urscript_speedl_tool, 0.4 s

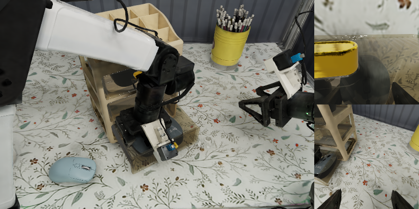R 237 363 393, -62 42 66, 74 4 67, 72. L -37 458 343, -17 99 0, -84 -14 -52, 69. Camera 497, 1 70 71, 100 -1 0

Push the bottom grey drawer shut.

speedl(in_tool([-0.004, 0.003, 0.001, 0.00, -0.01, 0.00]), a=5) # right
rq_move(45) # right
speedl(in_tool([0.002, 0.000, -0.007, 0.02, 0.00, -0.02]), a=5) # left
rq_move(57) # left
